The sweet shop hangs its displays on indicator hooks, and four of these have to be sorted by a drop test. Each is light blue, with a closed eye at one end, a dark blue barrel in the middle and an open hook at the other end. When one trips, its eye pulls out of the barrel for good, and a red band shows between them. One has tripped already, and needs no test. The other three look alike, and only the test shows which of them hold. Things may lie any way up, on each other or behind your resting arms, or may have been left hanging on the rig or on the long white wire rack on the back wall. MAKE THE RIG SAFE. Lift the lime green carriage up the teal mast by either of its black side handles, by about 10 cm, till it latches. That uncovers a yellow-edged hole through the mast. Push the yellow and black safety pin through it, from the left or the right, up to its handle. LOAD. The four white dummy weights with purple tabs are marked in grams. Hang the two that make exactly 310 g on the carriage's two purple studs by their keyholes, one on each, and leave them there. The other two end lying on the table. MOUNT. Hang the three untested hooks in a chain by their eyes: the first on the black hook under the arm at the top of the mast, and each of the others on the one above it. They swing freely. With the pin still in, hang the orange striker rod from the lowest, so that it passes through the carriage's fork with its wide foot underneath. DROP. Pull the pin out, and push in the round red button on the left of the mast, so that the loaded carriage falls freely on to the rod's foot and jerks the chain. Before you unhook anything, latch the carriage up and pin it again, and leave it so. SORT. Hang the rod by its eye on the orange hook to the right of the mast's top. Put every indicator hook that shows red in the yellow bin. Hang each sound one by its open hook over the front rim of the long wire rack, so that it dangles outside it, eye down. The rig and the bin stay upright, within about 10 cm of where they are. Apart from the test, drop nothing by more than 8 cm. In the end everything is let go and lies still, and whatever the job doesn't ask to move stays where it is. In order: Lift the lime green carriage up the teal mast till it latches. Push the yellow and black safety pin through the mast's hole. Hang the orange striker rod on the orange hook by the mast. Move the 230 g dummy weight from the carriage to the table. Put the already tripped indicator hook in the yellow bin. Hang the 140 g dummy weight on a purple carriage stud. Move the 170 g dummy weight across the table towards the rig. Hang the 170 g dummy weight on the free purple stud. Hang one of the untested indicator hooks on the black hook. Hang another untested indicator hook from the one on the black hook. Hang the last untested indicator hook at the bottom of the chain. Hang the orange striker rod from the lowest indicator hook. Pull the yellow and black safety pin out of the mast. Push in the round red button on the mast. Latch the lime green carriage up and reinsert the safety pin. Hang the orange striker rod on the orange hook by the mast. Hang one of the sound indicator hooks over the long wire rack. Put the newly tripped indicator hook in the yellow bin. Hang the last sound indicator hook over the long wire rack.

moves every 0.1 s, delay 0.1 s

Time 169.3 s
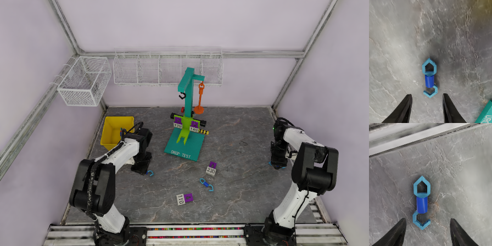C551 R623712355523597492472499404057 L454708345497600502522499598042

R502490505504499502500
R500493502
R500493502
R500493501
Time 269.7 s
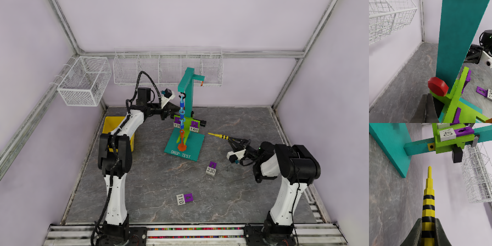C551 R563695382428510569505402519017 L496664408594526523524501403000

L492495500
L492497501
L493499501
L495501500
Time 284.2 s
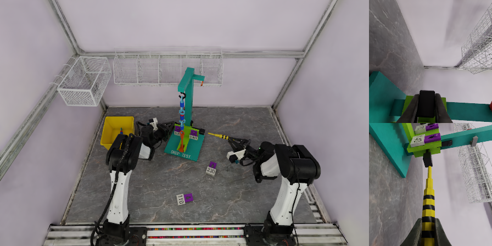C551 R563695382428510569505402519017 L489694409569504572503400502021

L499433498
L499439498
L500445498
L500457498
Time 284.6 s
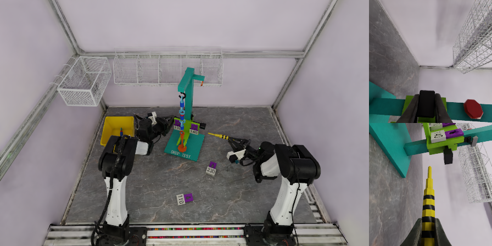C551 R563695382428510569505402519017 L489683409569504572503400503021

L500466499
L499471499
L500471499
L500471499503500499490
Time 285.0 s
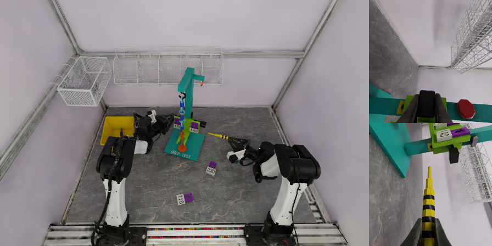C551 R563695382428510569505402519017 L489680409569505572503400503021

L500471499503500499490
L500471499504500499490
L500472498504500498490
L500477499505500498490
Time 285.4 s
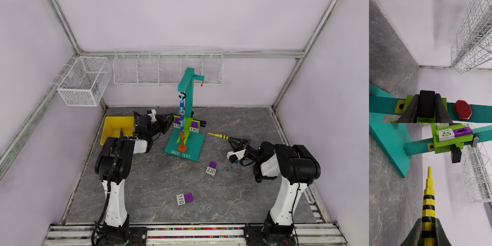C551 R563695382428510569505402519017 L489678409569506572504400504021

L500485499504500498490
L500485499505500498490
L500485499505500498490
L500486499505500498490
L500486499505500498490
L500486499505500498490
L500486499505500498490
L500487499505500498490
L500487499505500498490
L499487499504500498490
L500487499504500498490
L500487499504500498490
L500487499504500498490
L500487499504500498490
L500487499504500498490
R493500506500503497490 L500487499504500498531
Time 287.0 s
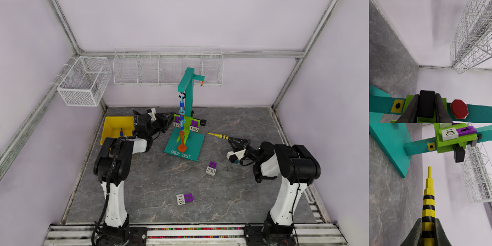C551 R563695382428510569505402519017 L489677409569507572505400505022

R486500513499506495490 L500487499504500498531
R471497517500506496490 L493494492504501501522
R457492519502505499490 L487510485502502504500
R455494516502503500490 L481518474500504509500
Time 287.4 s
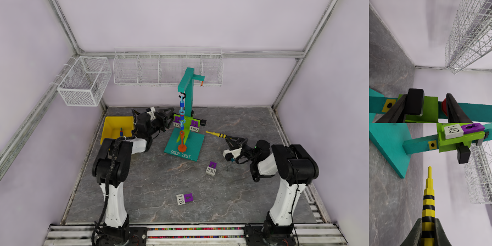C551 R557695385431511571503402518017 L488673408568504573501400504053

R460498514500502501490 L476527469499506514500
R471505511498501501490 L470532463501509525500
R478510508497500501490 L467551457498510536500
R487511505496500500490 L468579452490510543500
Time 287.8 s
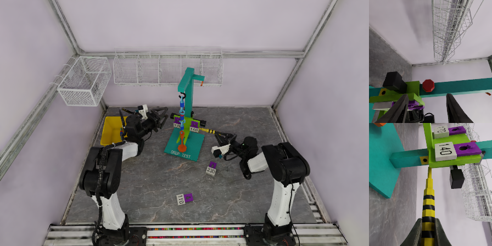C551 R543691389430508571503401514017 L478658397571496570513402482053

R492510503496500500490 L468595449483510546500
R496508502497501500490 L468596447481510545500
R496507502 L467592444480511544500
R496507501 L468588441480512544500
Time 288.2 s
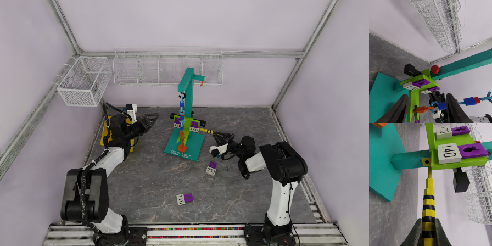C551 R543692390431509571503401515017 L467658385569516571549418471053

R495507501 L467585438480512543500
R496506501 L467580434480513543500
R498504501 L466573433481513543500
R499502501 L465566432482513544500
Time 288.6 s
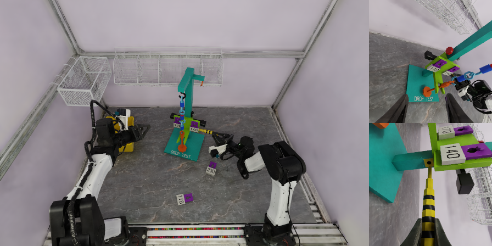C551 R542693390430510571503401516017 L457661373561535571574442465053

L464560431482513544500
L465556434482512541500
L468555436481511537500
L474555444479510530500
